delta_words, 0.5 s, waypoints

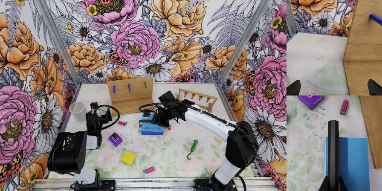R 63 730 431, -53 83 16, 3 -17 98, 13. L -257 759 529, -7 24 97, 99 -7 9, 93. Camera 880, 0 76 65, 100 0 0

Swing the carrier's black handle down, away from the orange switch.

R left 8 down 51 near 59 tipnear 1 close 1 L right 0
